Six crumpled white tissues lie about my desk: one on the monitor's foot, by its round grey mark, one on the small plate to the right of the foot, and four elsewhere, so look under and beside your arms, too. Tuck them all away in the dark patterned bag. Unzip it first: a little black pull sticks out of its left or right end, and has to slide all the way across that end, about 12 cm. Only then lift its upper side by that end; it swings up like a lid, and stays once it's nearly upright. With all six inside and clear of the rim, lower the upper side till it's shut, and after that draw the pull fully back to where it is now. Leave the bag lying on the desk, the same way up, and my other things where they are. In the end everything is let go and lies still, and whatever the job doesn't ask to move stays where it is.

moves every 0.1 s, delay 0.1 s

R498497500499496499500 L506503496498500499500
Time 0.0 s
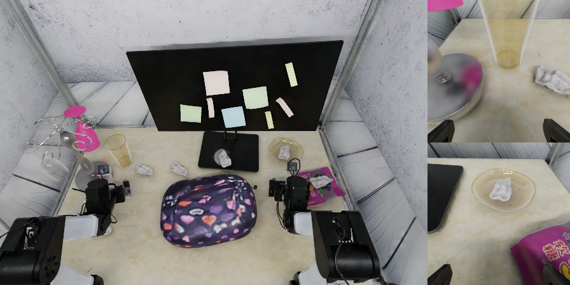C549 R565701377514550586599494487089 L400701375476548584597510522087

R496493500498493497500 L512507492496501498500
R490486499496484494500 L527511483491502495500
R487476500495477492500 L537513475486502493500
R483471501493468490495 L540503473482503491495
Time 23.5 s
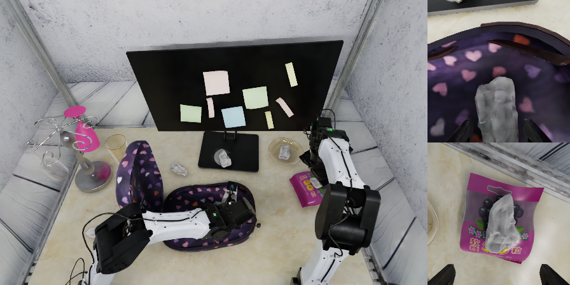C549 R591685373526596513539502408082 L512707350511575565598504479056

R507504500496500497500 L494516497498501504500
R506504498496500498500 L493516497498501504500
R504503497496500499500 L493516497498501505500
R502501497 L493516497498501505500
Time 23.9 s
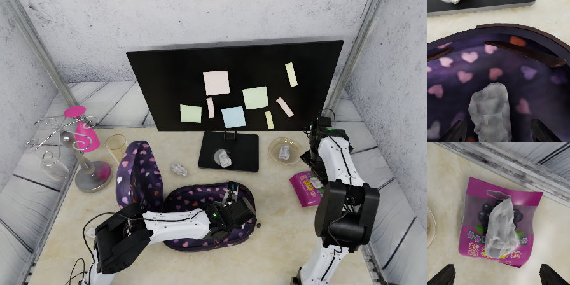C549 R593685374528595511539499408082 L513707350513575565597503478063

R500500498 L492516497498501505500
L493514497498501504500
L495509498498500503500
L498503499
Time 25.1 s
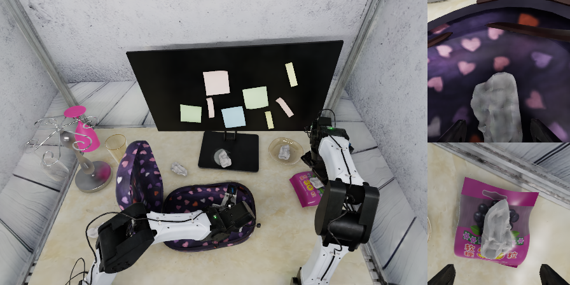C549 R594686373528595509539497408082 L510712349509577563597507477063

L502497501
R505508503502503499500 L501489498
R509516506503505497500 L499482495
R512526508504506497500 L493463490502498499500
R515534506503507497500 L489442487505496498500
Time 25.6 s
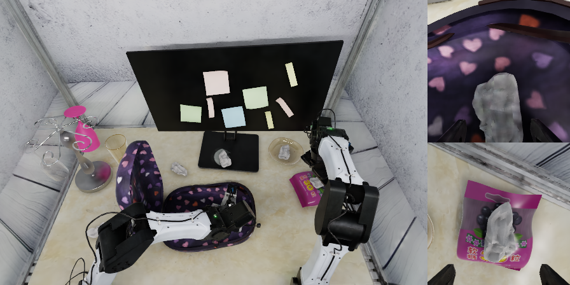C549 R594687375529595511538499407082 L510711349508578563597509477063

R515535505502506497500 L481418487508494496500
R515531505502505498500 L476403488511492496500
R511523504503504498500 L468401490511491497500
R508516502502503498500 L462406491510490499500
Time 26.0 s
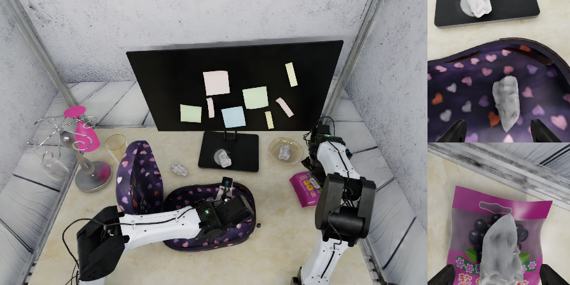C549 R598697376531595510534498406082 L506690346508574567598505482063

R505511500502502499495 L457413492509490500500
R504509500501502499495 L455416492508490501500
R503509497500502499494 L455416492509491500514
R502508496499502499494 L455414493510491500514
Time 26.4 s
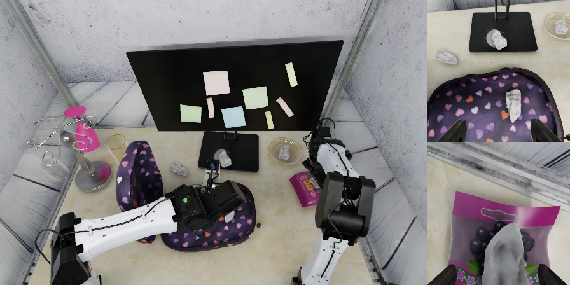C549 R599699377532594512534500406078 L498662345505568573600502491066

R502508495499502499494 L452415492511492500508
R502507495499502500494 L450416493511492499500
R502507495499502500494 L444420492511491498500
R502506496499502500494 L439423491511490497500
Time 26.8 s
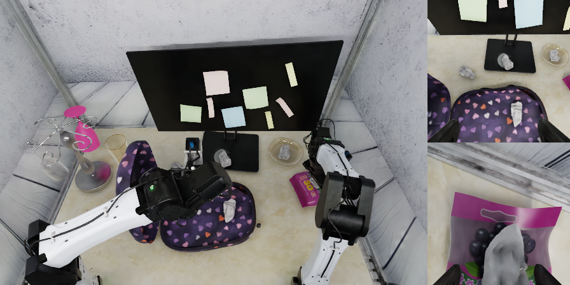C549 R599699377532594512533500406070 L488635344504560580600497498077

R502504497500501500494 L430432489510488494500
R501502499500501500494 L422440489509486492500
R500500499500500500494 L412457491506483488500
R500498501500500500494 L408469491504481485500
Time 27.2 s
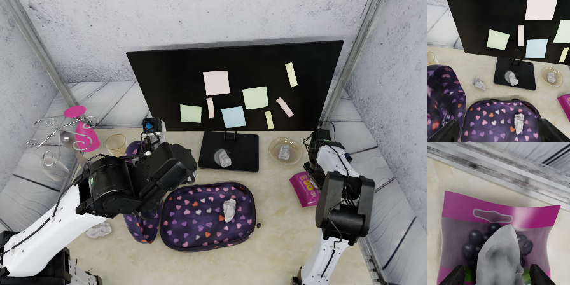C549 R599701376532594510532499405061 L470614342501553585599486507077

R500498501500500500494 L408490492500479482500
R500498501500500500494 L414507492496478481500
R500498501500500500494 L425527493491478479500
R500498501500500500494 L436538493488479478500
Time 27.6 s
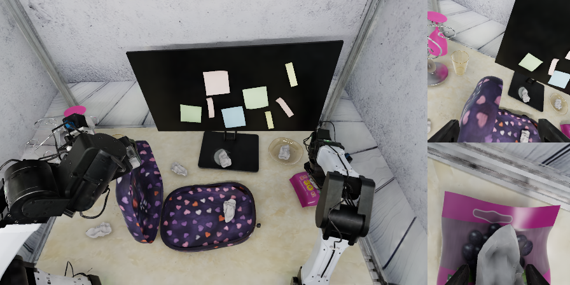C549 R599701376532594510532499405053 L438609340489553584590468531077

R500498501500500500494 L448549493486479477500
R500499501500500500494 L457553492487479476500
R500498501501500500494 L467559492487479476500
R500499501501500500494 L472564493486479478500
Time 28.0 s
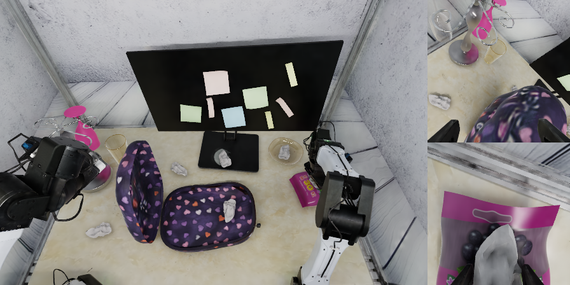C549 R599701376532594510532499405045 L416624338477568570568460561077

R500499501501500500494 L478568495485479480500
R500499501501500500494 L482570496485479483500
R500499501501500500495 L487573497484479485500
R500499501501500500495 L488574497484479488500
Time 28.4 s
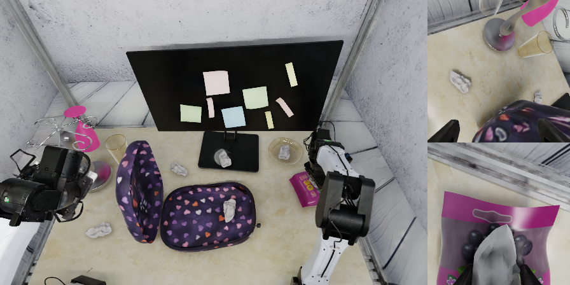C549 R599701376532594510532499405043 L406644335473582550545465582077

R500499501501500500507 L490575499483478490500
L491578499483477492500
L494576499484477494500
L496573498485478495500
